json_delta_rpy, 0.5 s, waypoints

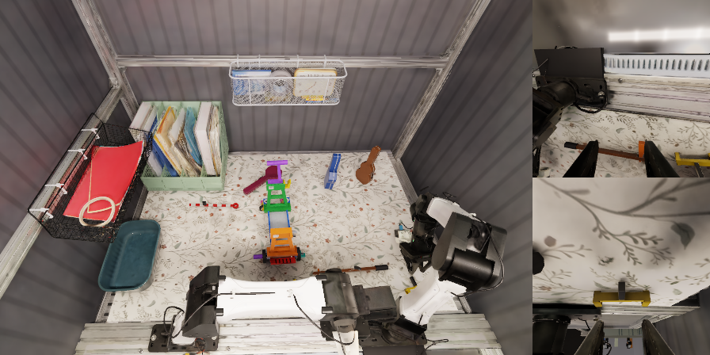R 167 -431 59, -49 -7 -87, 12 -99 0, 32. L -14 -129 169, -12 -26 -96, 3 96 -27, 39. Camera -107 67 894, 63 -1 -78, -2 -100 0

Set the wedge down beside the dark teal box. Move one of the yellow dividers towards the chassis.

{"right": {"position": {"x": 0.0, "y": 0.1, "z": 0.0}}, "left": {"position": {"x": 131.0, "y": 12.0, "z": -94.9}, "rotation": {"roll": 14.5, "pitch": -11.4, "yaw": 2.1}, "grip": 0.43}}
